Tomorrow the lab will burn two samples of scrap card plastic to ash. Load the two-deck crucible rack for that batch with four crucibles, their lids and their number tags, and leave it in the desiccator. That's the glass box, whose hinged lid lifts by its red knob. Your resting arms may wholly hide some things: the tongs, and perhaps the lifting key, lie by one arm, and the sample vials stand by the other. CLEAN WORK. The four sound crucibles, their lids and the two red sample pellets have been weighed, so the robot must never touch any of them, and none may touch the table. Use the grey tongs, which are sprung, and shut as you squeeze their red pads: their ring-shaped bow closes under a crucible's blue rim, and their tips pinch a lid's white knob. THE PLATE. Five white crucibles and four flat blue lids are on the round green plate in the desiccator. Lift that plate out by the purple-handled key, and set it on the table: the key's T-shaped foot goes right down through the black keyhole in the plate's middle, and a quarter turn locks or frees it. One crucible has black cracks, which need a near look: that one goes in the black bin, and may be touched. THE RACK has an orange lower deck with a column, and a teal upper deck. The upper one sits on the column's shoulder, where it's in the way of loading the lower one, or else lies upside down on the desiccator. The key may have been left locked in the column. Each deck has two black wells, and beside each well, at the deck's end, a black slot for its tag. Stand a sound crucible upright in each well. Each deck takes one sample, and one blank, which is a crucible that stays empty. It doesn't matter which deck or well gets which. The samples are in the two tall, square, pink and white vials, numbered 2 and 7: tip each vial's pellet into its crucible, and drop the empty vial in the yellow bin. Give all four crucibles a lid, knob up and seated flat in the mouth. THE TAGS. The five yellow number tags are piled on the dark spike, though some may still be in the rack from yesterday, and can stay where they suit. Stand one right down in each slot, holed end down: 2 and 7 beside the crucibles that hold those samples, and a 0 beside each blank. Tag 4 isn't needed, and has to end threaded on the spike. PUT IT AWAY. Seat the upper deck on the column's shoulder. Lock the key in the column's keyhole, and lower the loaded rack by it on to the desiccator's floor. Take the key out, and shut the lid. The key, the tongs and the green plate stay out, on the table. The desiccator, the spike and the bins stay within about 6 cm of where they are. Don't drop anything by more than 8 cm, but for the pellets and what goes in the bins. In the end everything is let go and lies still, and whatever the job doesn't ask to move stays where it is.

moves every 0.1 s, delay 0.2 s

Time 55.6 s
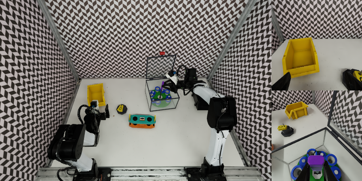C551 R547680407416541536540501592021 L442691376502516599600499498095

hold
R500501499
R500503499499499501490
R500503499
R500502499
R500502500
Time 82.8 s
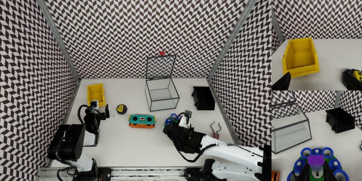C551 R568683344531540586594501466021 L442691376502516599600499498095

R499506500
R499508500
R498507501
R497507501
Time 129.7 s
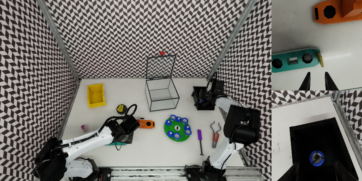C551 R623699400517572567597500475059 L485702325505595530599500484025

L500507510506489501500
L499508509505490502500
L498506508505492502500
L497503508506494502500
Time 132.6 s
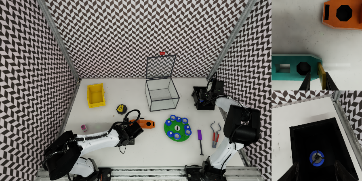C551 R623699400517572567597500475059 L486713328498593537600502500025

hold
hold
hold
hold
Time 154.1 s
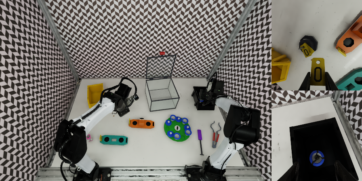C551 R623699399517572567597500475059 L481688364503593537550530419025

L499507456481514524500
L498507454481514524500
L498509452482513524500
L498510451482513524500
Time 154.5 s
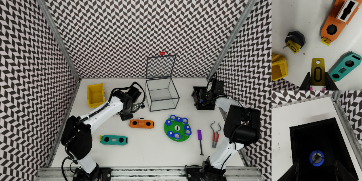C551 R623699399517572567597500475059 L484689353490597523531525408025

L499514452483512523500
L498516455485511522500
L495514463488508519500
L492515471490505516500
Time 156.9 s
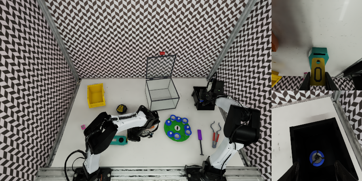C551 R623699399517572567597500475059 L488707328457590503499502400025

L502499502
L503499502
L503499502
L503499502
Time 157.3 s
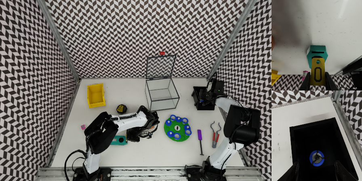C551 R623699399517572567597500475059 L487707327455589502499501400025

L503499502
hold
hold
hold
hold
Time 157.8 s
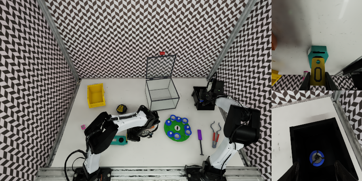C551 R623699399517572567597500475059 L488706328456590502499502400025

L499503499500502499500
L498506499500503499500
L498506499500503499500
L496507498500504499500
L496508499501505499500
L497506499501505499500
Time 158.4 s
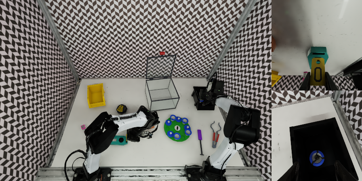C551 R623699399517572567597500475059 L488707327455590502498502400025

L499502500501504498500
L501500501501503498500
L501499500501502498500
L500499500501502498500
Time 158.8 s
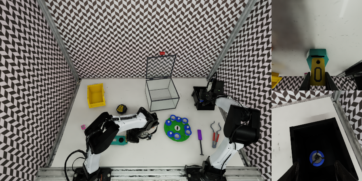C551 R623699399517572567597500475059 L487709327455589503496501400025

hold
hold
L500497500
L501496500
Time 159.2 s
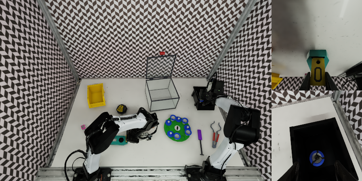C551 R623699399517572567597500475059 L487710327455589503495501400025

L500497500
hold
hold
hold
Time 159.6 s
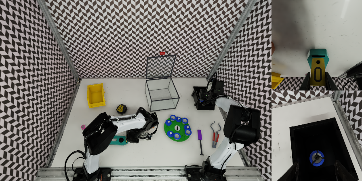C551 R623699399517572567597500475059 L487709327457590505494502400025

hold
L500501500
L501502500
L501503500
L501505500
L500506500
L500506500
L500506500
L500505500
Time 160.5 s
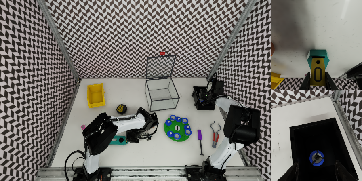C551 R623699399517572567597500475059 L487710327457590505494502400025

L499505500
L498505500
L498505500
L497505500
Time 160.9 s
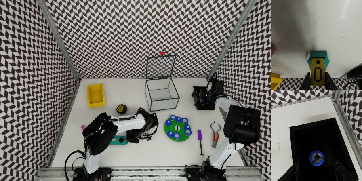C551 R623699399517572567597500475059 L487710327458590505494503400025

L497505500
L497505500
L499504501
L500504501
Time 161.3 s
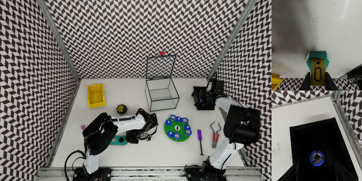C551 R623699399517572567597500475059 L486711327457590505493502400025

L500503501
L500503500
L500503501
L500503501
L499503501
L500503501
L500503500
L500503500
L500503500
L500502500
hold
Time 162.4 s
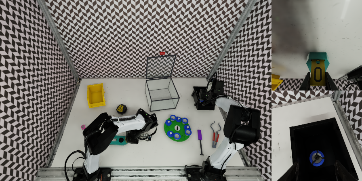C551 R623699399517572567597500475059 L486712327457590505493502400025

hold
L500501500
L500503500
L500503500
L500502500
hold
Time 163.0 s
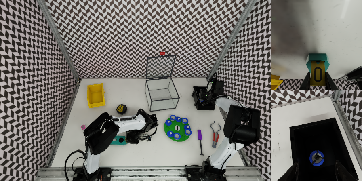C551 R623699399517572567597500475059 L487712327457590505493502400025

hold
hold
L500501500500500500517
L500501499500500500517
L500501499500500500511
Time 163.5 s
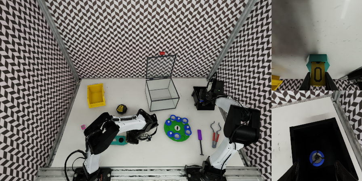C551 R623699399517572567597500475059 L487713327457590505493502400028

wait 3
L499486499500499500500
L499471500
L499468500503491496500
L501469501507485492500
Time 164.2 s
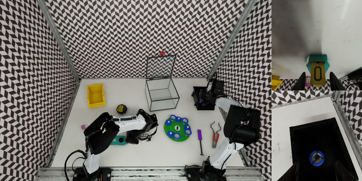C551 R623699399517572567597500475059 L486712327456590504493502400042

L500474499509479489500
L501477499510476487500
L501481498510474486500
L501484497510473486500
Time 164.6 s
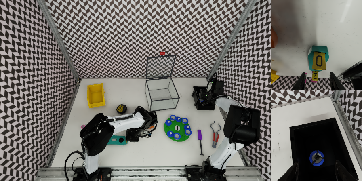C551 R623699399517572567597500475059 L487706328460592505505507400042

L502485498510473486495
L504486500511473485495
L505487501511473484495
L505487501512473484500
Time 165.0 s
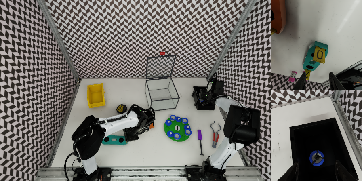C551 R623699399517572567597500475059 L486703327468595505529515405039

L505487502512473484500
L506487502512473484500
L506488503512472484500
L506489504512472484500
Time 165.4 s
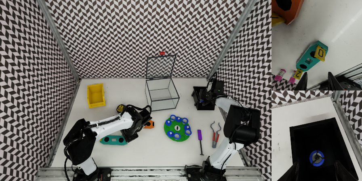C551 R623699399517572567597500475059 L485701326477597508552519417036

L505490504513472483494
L505490505513473483494
L506490505513473483494
L507490507513473483500
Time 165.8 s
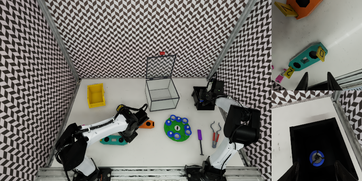C551 R623699399517572567597500475059 L485700326485598513572520434032

L506492507513473483500
L505493507514473484500
L505496508515473484500
L506498509515472484500
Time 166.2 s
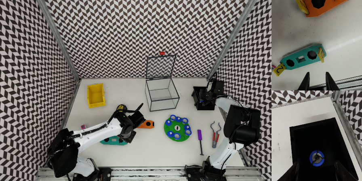C551 R623699399517572567597500475059 L484699325492598519588516455028

L507501509514477485500
L507502510512482487500
L508501511510487489500
L509499511509489490500
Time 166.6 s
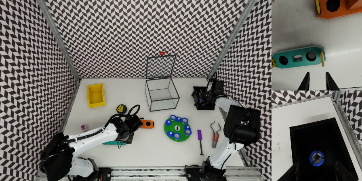C551 R623699399517572567597500475059 L483703325495596526597511478028

L509498510509491491500
L508499509509492492500
L507500508508493492500
L507497508508494493500
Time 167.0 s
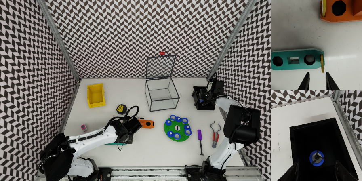C551 R623699399517572567597500475059 L483706326496595530599507488028

L507493508507495493500
L508490508507497494500
L507490507506498494500
L506490507506498495500
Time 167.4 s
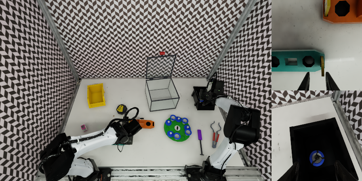C551 R623699399517572567597500475059 L483708326497595532600506492028

L505491506505499495500
L505492505504499496500
L503495504503500498500
L501498502
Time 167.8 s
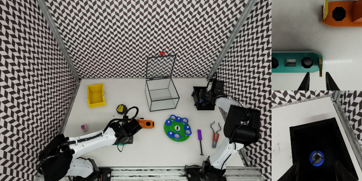C551 R623699399517572567597500475059 L484706327500594535600503494028

hold
hold
hold
hold
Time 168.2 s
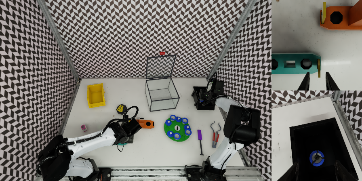C551 R623699399517572567597500475059 L485705328501593537600502494028

L501506499500499500500
L502511499
L503515499
L502513500
L502513501
L501513501
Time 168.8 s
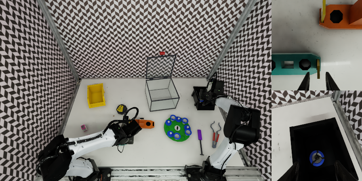C551 R623699399517572567597500475059 L485707327501593537600501494028

L500514501
L500515500
L500513500
L500510500
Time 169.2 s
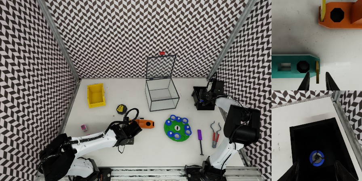C551 R623699399517572567597500475059 L486710327502593537600500495028

L500507500
L500506500
L499506500
L498505499
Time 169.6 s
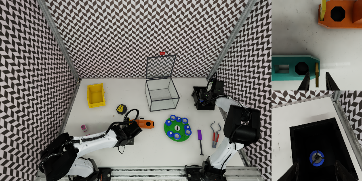C551 R623699399517572567597500475059 L486711328502593538600500495028

L498503499
hold
hold
hold
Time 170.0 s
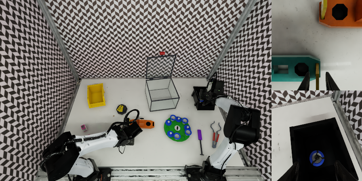C551 R623699399517572567597500475059 L486713327501593537600501495028

hold
L500500500499499500473
L500500500499499500473
L500500500500500500490
hold
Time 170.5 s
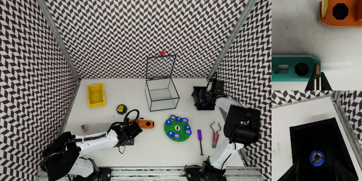C551 R623699399517572567597500475059 L486713327501593537600501495008

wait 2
L500489500
L500479500
L501460501
L504443503
L507430505
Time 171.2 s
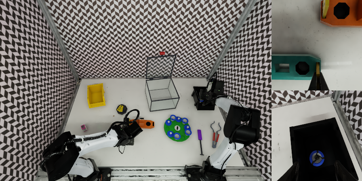C551 R623699399517572567597500475059 L485711327499593536600503495004

L507427504
L513434507
L520441510497500503497
L526465514496501505497
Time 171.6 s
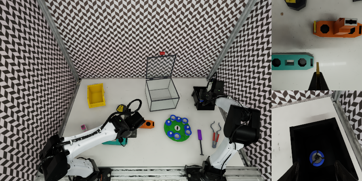C551 R623699399517572567597500475059 L491690331504592539600498495004

L527482515496501505497
L527493514497501504497
L519494509498501503497
L523498511
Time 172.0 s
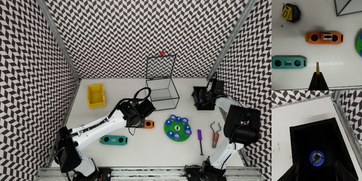C551 R623699399517572567597500475059 L501678338502593537600500495004

L526503514
L533508519
L526507514
L526510514
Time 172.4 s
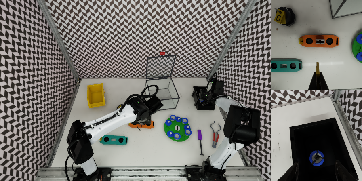C551 R623699399517572567597500475059 L509679342499594535600503495004

L528512516502500497497
L535516520503501496497
L529513516502501497497
L526517514502501497497
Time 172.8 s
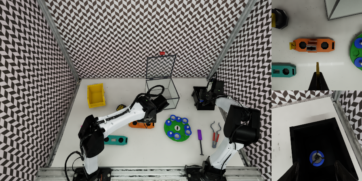C551 R623699399517572567597500475059 L516685347498594534600504495004

L527518515503501497497
L529522516503501496497
L525519514502501497497
L520518510502501497497
